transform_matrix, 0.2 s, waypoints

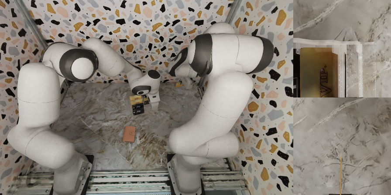R 523 -360 174, 7 0 -100, 96 25 7, 1. L 411 -124 99, 13 4 -99, -96 -26 -14, 1. Camera -208 -72 868, 65 -3 -76, -2 -100 2
right matrix: -0.254 0.964 0.074 0.523 0.967 0.255 0.001 -0.360 -0.018 0.072 -0.997 0.174; gripper: 0.001
left matrix: 0.261 -0.956 0.133 0.411 -0.965 -0.258 0.038 -0.124 -0.002 -0.139 -0.990 0.099; gripper: 0.001

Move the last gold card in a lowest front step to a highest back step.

right matrix: -0.254 0.964 0.074 0.523 0.967 0.254 0.001 -0.360 -0.018 0.072 -0.997 0.174; gripper: 0.000
left matrix: 0.271 -0.958 0.092 0.413 -0.962 -0.271 0.021 -0.132 0.005 -0.094 -0.996 0.079; gripper: 0.000
